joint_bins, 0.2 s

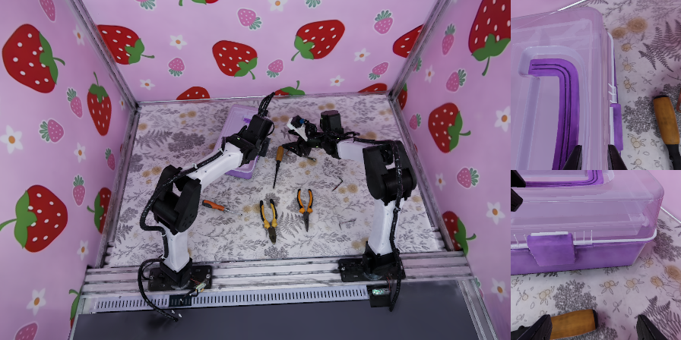R joints 13 117 69 10 -44 -31, 463 -80 88, 41 80 -44, 90 -43 6, 64. L joints -38 110 84 -23 -21 -8, 437 44 133, 70 -9 -71, -30 -94 -17, 19. Camera -166 48 971, 50 0 -87, -4 -100 -3

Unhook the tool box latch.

130 137 141 121 121 125 176 128 128 127 128 127 129 21
